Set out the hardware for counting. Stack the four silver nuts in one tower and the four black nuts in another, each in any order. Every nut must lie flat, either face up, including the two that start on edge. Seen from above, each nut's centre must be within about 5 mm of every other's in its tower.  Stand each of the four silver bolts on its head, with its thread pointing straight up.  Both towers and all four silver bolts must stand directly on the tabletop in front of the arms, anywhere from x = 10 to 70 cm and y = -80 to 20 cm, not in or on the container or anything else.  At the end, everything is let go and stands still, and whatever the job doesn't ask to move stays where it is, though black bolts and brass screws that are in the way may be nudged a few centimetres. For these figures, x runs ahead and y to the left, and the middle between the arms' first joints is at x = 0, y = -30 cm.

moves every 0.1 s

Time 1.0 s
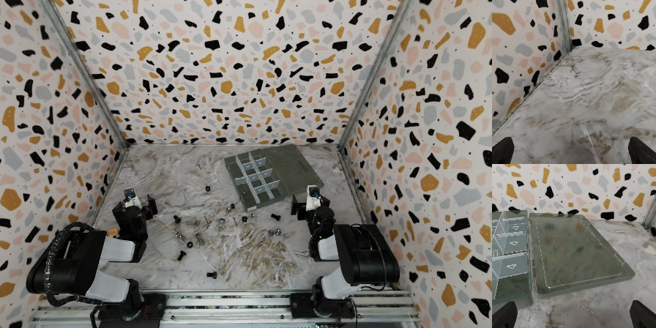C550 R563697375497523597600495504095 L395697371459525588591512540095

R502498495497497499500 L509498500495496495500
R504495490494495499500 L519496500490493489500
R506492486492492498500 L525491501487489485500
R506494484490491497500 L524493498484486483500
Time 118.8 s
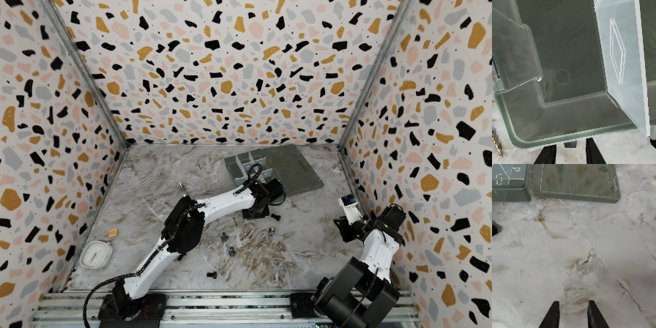C550 R587695347476569568594500533025 L511718365497597525599500515025

L500515501
L500514500
L500512499
L500509499
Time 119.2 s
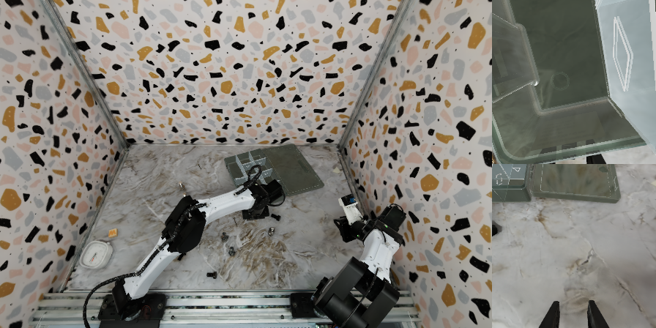C550 R587695347476569568594500533025 L511720366497597526599499515025

L499508499
L499507499
L499507499
L500505499
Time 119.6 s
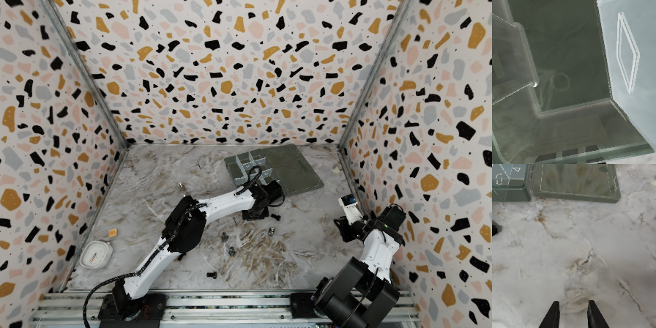C550 R587695347476569568594500533025 L511721366497597526599500514025

L500503499
L500503499
L500502499
hold
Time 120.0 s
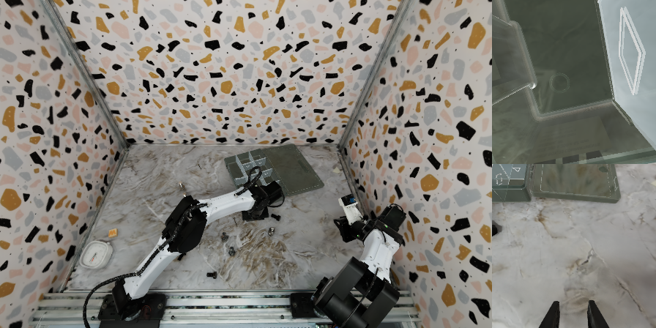C550 R587695347476569568594500533025 L511722366496597525599500513025

hold
L501500499500500500475
L500500499500500500475
L500500499500500500491
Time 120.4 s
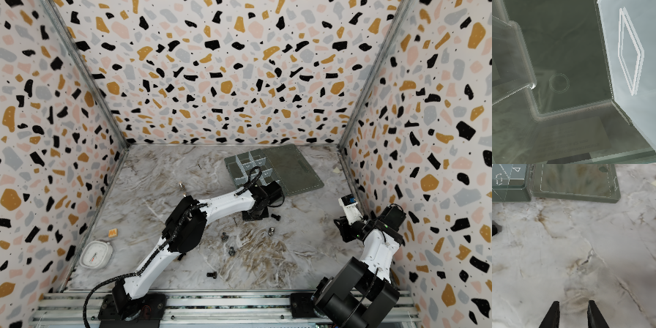C550 R587695347476569568594500533025 L511722366497597525599500513011

L500500499500500500491
L500500499500500500490
L500488498500507500490
L500477497500513500490
L500472490500519500490
L500468483500523499490
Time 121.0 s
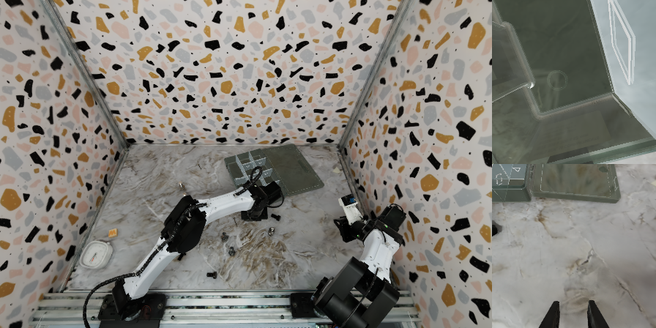C550 R587695347476569568594500533025 L510722364496597524600504502011

L502467477501526497490
L506467476502527495490
L511470474503529494490
L515473473504529493490
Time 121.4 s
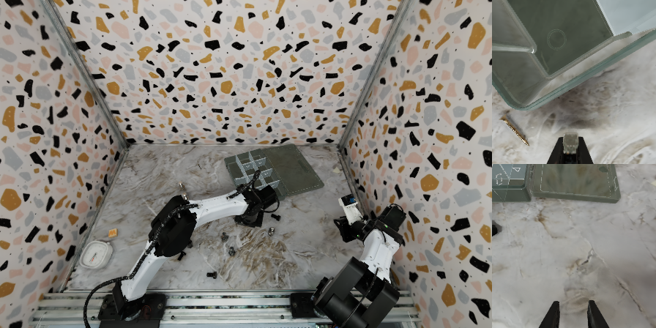C550 R587695347476569568594500533025 L506719356500598521597505477011

L514477473504529493490
L514479474503528493490
L514479476503528493490
L515480476503528492490
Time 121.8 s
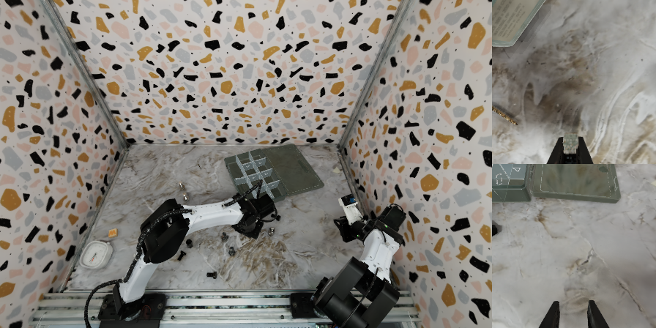C550 R587695347476569568594500533025 L506719347506598519588504452011

L514484477503528492490
L514487480503527492490
L515487487504521492490
L516489494504517492490
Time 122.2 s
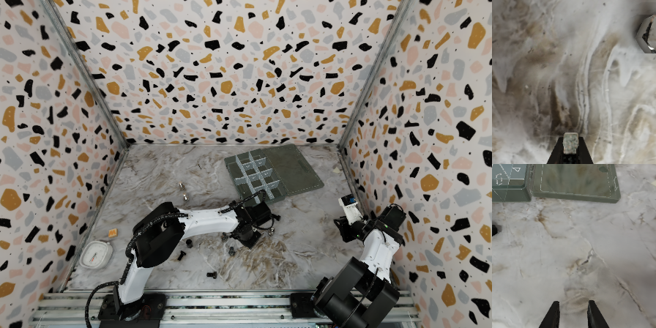C550 R587695347476569568594500533025 L505722340510598516575503434011

L517489498504513492490
L516489500503511492490
L513491499503509493490
L511494499502508494490
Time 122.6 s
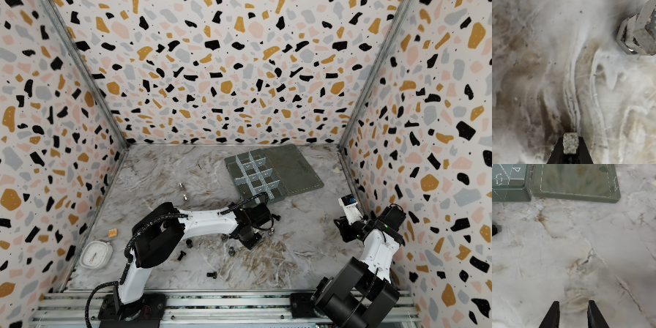C550 R587695347476569568594500533025 L507722340515597517568503427011

L509497498501508495490
L509499497501508496490
L507499497500506496490
L505499496499504497490
